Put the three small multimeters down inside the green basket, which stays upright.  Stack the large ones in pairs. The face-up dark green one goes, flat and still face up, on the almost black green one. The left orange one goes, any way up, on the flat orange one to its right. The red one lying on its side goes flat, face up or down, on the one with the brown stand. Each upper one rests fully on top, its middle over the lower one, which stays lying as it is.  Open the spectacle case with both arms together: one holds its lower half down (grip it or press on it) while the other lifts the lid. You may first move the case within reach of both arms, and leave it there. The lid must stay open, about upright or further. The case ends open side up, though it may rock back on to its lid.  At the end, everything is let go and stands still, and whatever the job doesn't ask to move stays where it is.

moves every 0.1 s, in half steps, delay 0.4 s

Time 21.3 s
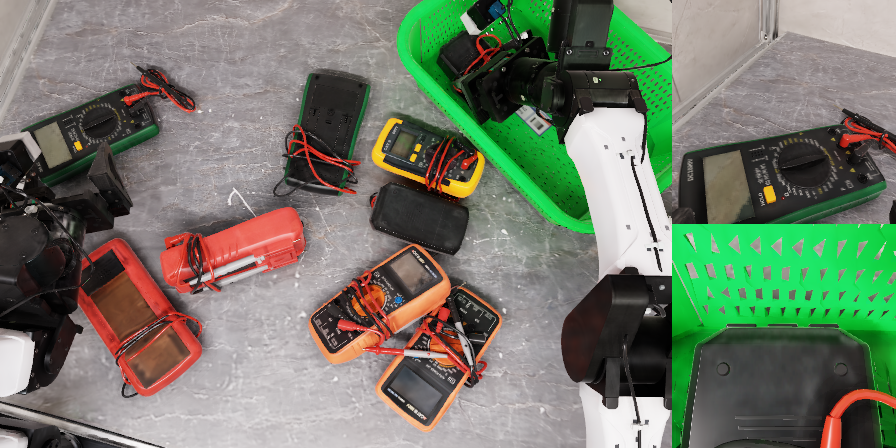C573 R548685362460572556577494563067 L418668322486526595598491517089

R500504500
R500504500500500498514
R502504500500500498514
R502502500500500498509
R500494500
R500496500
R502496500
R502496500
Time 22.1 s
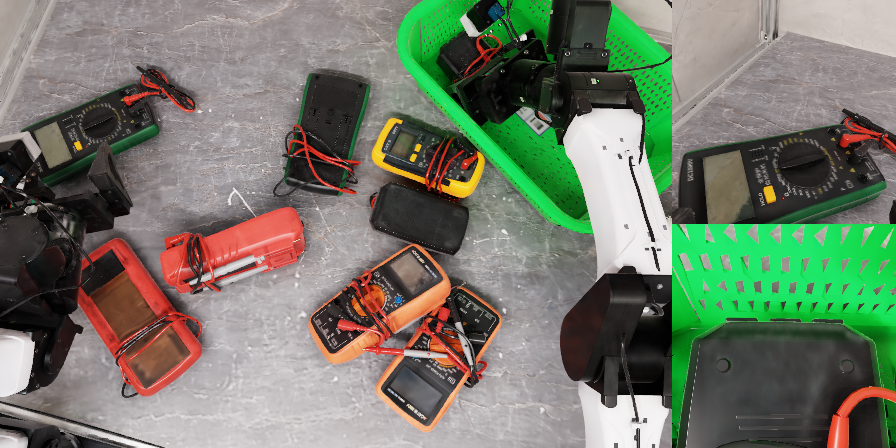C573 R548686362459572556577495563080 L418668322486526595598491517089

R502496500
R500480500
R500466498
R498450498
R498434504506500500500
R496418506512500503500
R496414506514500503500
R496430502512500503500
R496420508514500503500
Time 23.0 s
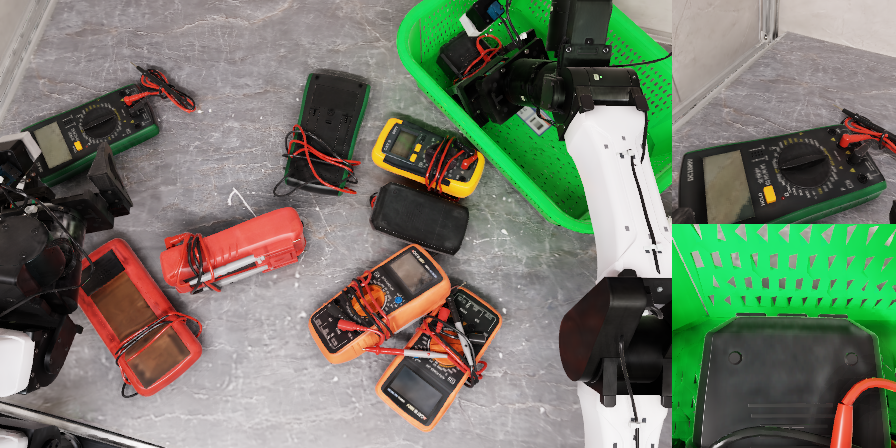C573 R548684361461574554577495563080 L418668322486526595598491517089

R496416510516500503500
R497412514518500503500
R495414516518500503500
R497414516518500503500
R497416514518500503500
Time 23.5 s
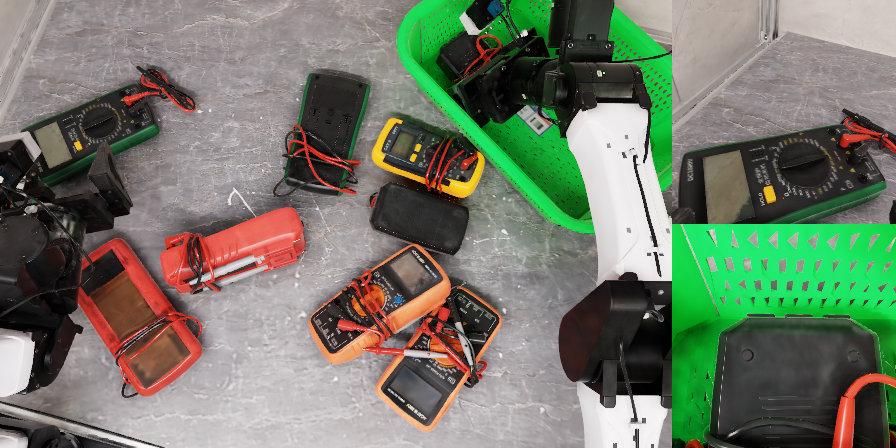C573 R548683359461575553577496563080 L418668322486526595598491517089

R497432512514500503500
R498458508510500502500
R498492504
R498520498
R498526496494500504500
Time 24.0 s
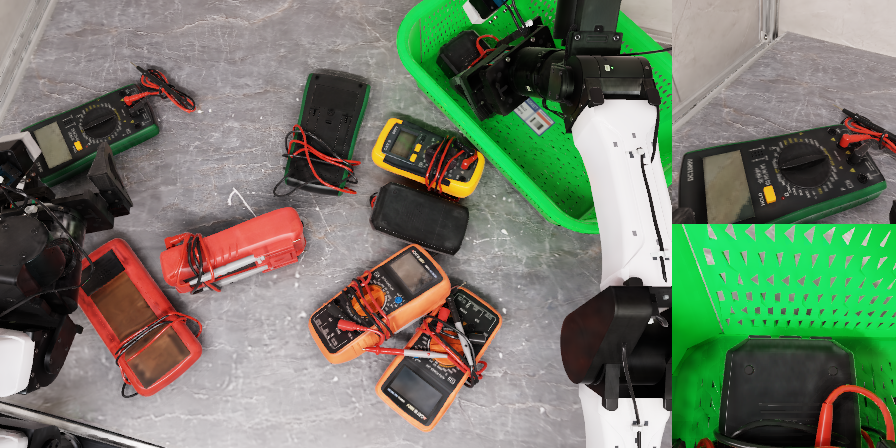C573 R548676361461573556577493563080 L418668322486526595598491517089

R498520498
R498512500
R500512500
R500512500
R500512500
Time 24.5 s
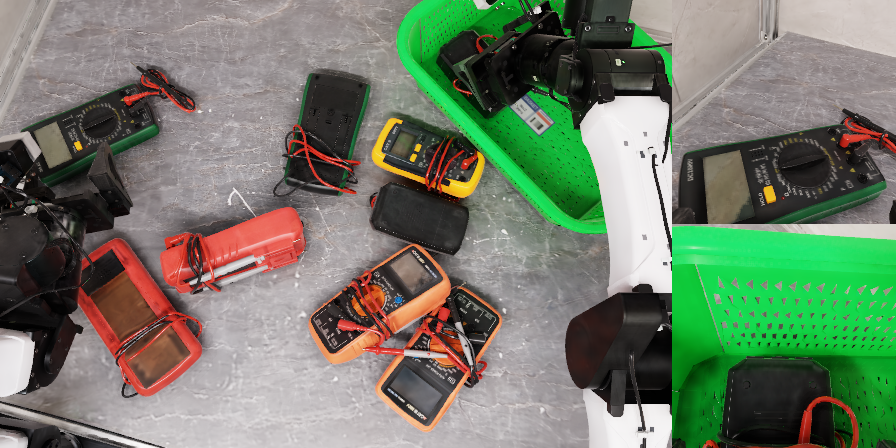C573 R548671362461570559577491563080 L418668322486526595598491517089

R502512500
R502512500
R501486484490510508509
R501460470483522515509
R498436454477532521505
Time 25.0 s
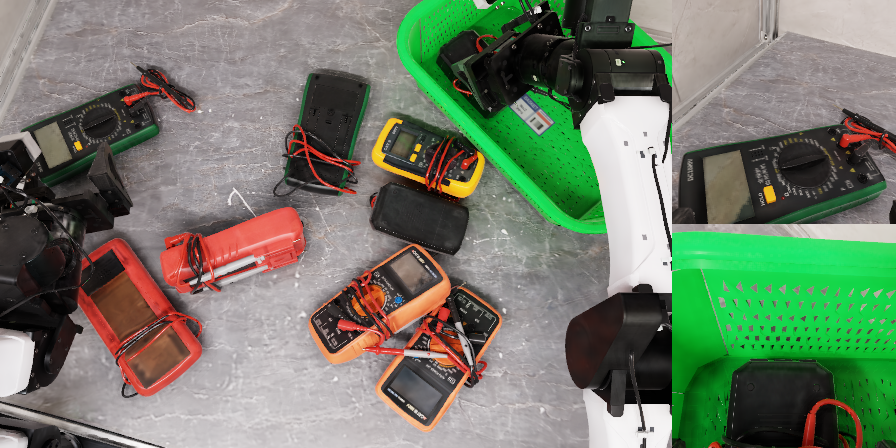C573 R547671361460570559577492563080 L418668322486526595598491517089

R496400448477536523500
R490380448481540519500
R485388441479542517500
R477428429472544511500
R473460425468546509500
R473482423464548504500
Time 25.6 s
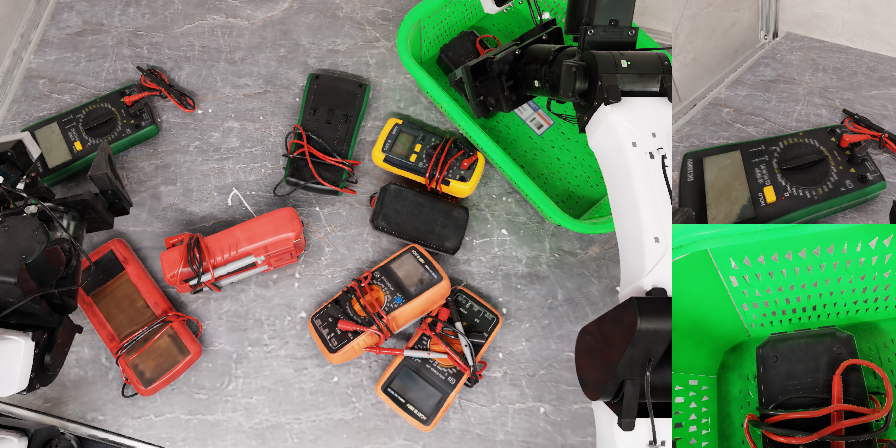C573 R547668355460573555585508552088 L418668322486526595598491517089

R475488421464548500500
R477484423466550499500
R480478419468550499500
R482476419468550499500
R484476417468550497500
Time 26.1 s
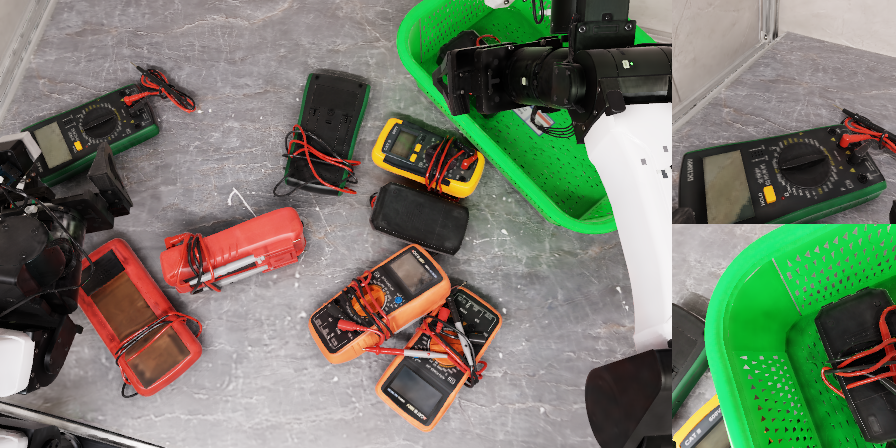C573 R539658343465579550593523528088 L418668322486526595598491517089

R484480417468550497500
R484484413466550497500
R484484411464548496500
R484482411464548496500
R484478411466548495500
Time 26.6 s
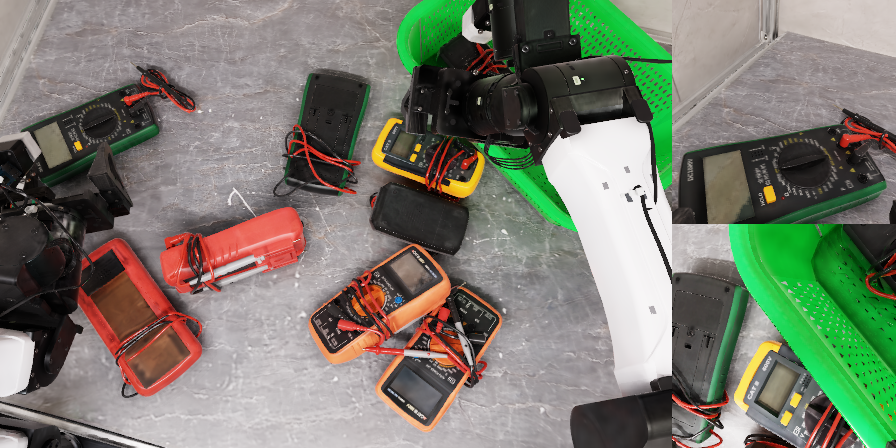C573 R531658332473587540596529501088 L418668322486526595598491517089

R484474413468548495500
R484476411470550493500
R484476409470550493500
R486478407472550489500
R488482403475550485500
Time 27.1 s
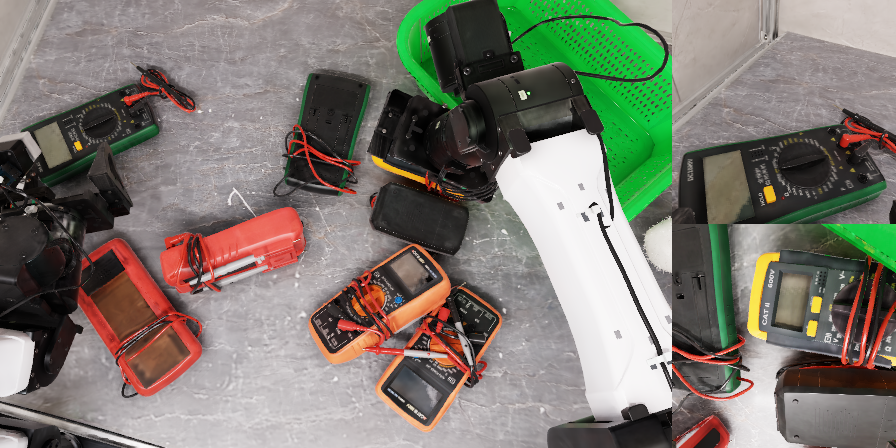C573 R522659316480595523591527467088 L418668322486526595598491517089

R492490404477548481500
R500496410479544477500
R507496426485540477500
R518490449491530480500
R524488457495524482500
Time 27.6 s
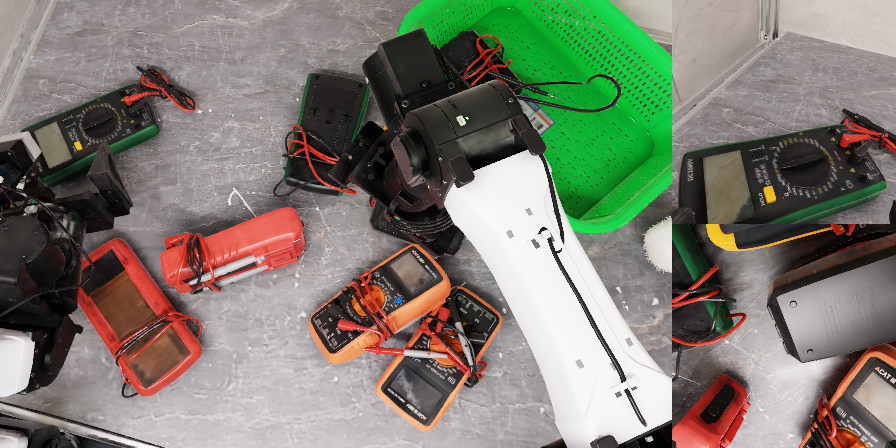C573 R513660301485598509578518440088 L418668322486526595598491517089

R524486461497520482500
R522486459497518482500
R518484463497514482500
R520484465497512482500
R521484467497510484500
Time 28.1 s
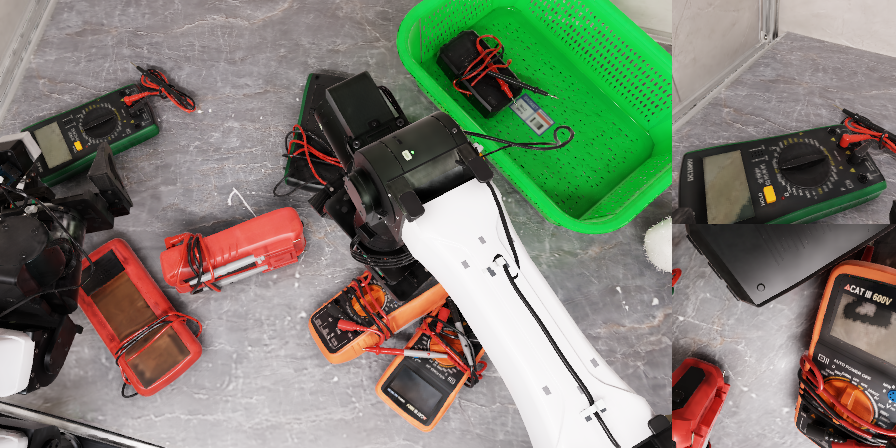C573 R509663291492600501566506425088 L418668322486526595598491517089

R523486467497510484500
R524488465497510482500
R525484469497508484500
R527480475499504484500
R529478479501502486500
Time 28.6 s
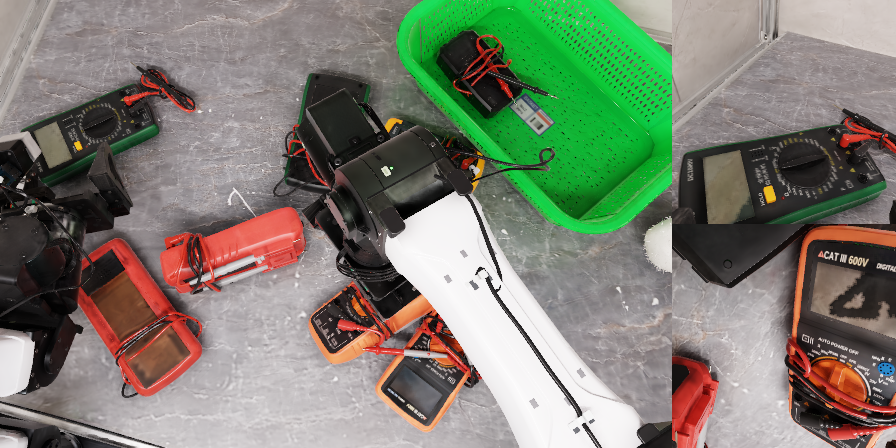C573 R507664287494600499560503420088 L418668322486526595598491517089

R531478483501500486500
R531478483501500486500
R529478483501498486500
R525480485501498488500
R519486489500498492500
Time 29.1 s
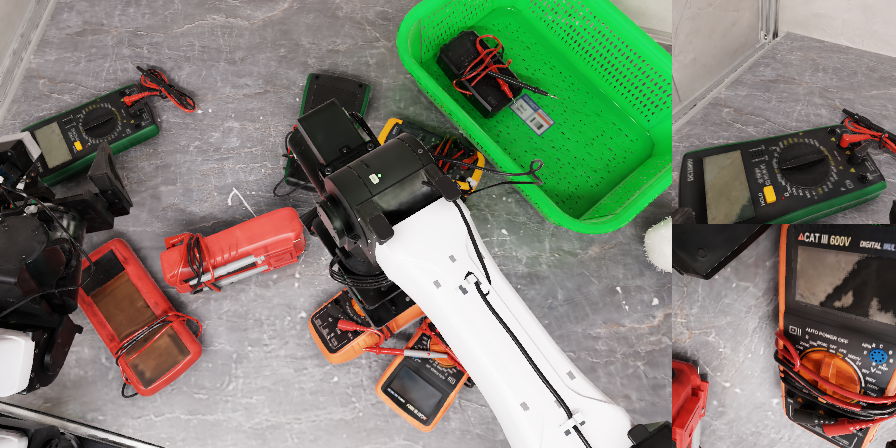C573 R506664285496600497557500418088 L418668322486526595598491517089

R510496492
R504504496
R500506500
R498504502
R496502502
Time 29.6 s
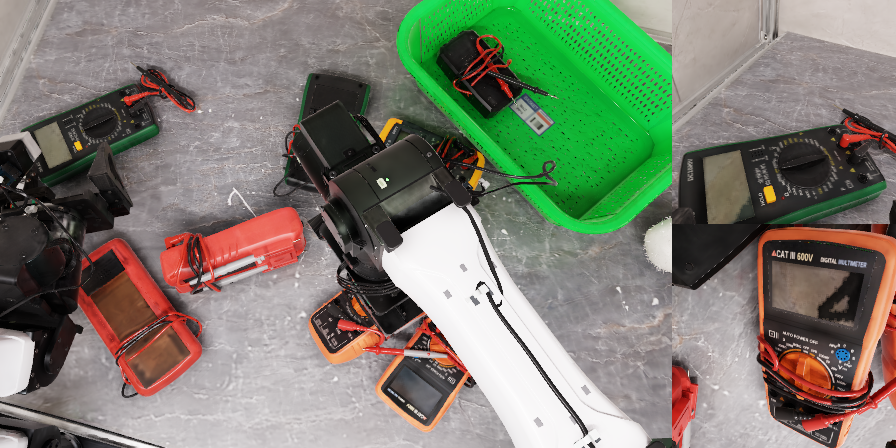C573 R510661283501600498557498418088 L418668322486526595598491517089

R496504502
R496504502
R498502502
R498502502
R498502502
R498502502
R500530496490500496500
R504556490482502489500
R507574486477502487500
R509584482475502485500
R511576480477502487500
R511566478480502489500
R511560482484502491500
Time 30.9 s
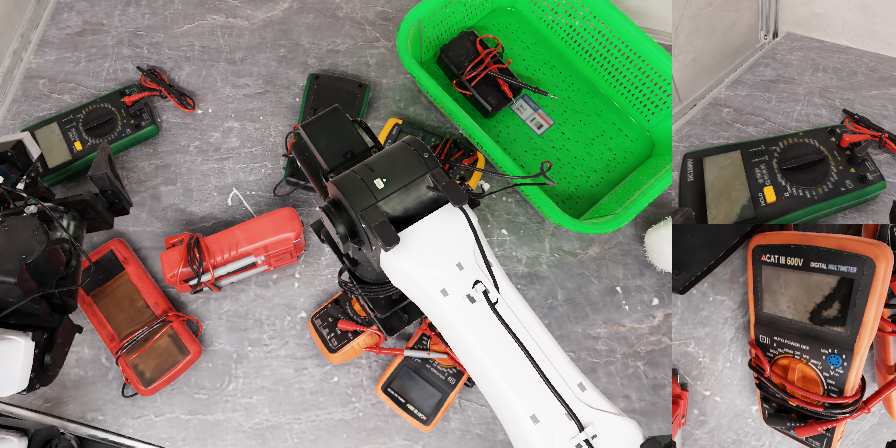C573 R511664282504600495557494418088 L418668322486526595598491517089

R509558484486502491500
R507554488488502493500
R504542492490502494500
R504538492490502496500
R504536492492502496500
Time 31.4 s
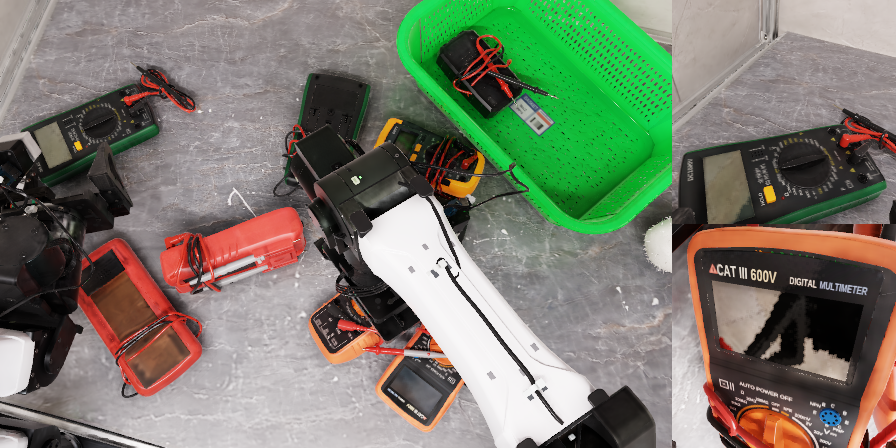C573 R512674279510598485556482419088 L418668322486526595598491517089

R504538490490502496500
R505540488490502494500
R504542490490502494500
R504538490490502496500
R504532490492502496500
